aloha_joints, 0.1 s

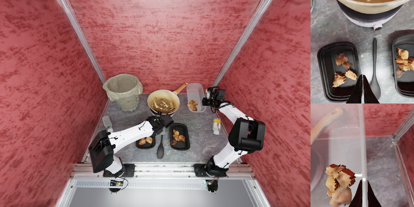R joints -10 103 77 -18 -10 -5, 494 -365 170, 73 3 -68, 0 -100 -4, 2. L joints -55 93 72 -53 -21 -44, 246 50 141, 44 -1 -90, -14 -99 -5, 0. Camera -55 70 798, 63 -1 -77, 0 -100 1
[-0.961, 1.626, 1.263, -0.923, -0.359, -0.768, 0.00, -0.180, 1.790, 1.342, -0.309, -0.178, -0.080, 0.03]

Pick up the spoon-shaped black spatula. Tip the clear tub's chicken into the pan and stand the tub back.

[-0.955, 1.659, 1.327, -0.981, -0.291, -0.779, 0.17, -0.177, 1.754, 1.337, -0.247, -0.193, -0.055, 0.00]
